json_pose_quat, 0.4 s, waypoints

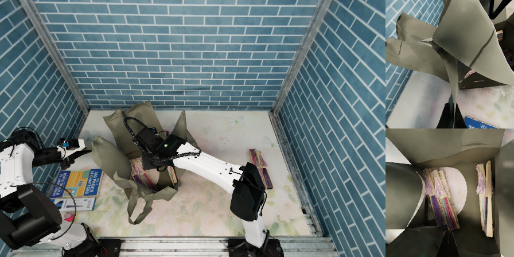R 276 91 190, 39 34 -86, 31 -92 -23, 0. L 292 330 239, 51 -70 -50, -85 -32 -42, 5. Camera -132 -58 880, 64 -1 -77, -1 -100 1
{"right": {"position": [0.276, 0.091, 0.190], "rotation": [0.149, -0.955, -0.128, -0.222], "gripper": 0.000}, "left": {"position": [0.292, 0.330, 0.239], "rotation": [0.108, 0.652, -0.571, 0.487], "gripper": 0.005}}

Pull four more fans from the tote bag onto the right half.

{"right": {"position": [0.279, 0.097, 0.167], "rotation": [0.155, -0.959, -0.111, -0.210]}, "left": {"rotation": [0.107, 0.652, -0.572, 0.486], "gripper": 0.003}}
